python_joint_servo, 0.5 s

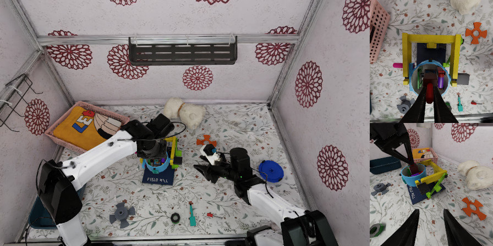R joints 15 68 25 15 -37 -17, 288 -120 155, 53 76 -38, 82 -57 0, 44. L joints -44 105 95 -65 -13 -38, 319 56 181, 37 -2 -93, -7 -100 0, 11. Camera -136 -55 900, 65 -1 -76, -2 -100 0
right.servo_j([0.266, 1.190, 0.441, 0.259, -0.639, -0.292])
right.gripper.move(0.044)
left.servo_j([-0.761, 1.831, 1.667, -1.131, -0.232, -0.666])
left.gripper.move(0.011)

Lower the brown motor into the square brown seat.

right.gripper.move(0.043)
left.servo_j([-0.757, 1.811, 1.605, -1.062, -0.229, -0.654])
left.gripper.move(0.000)
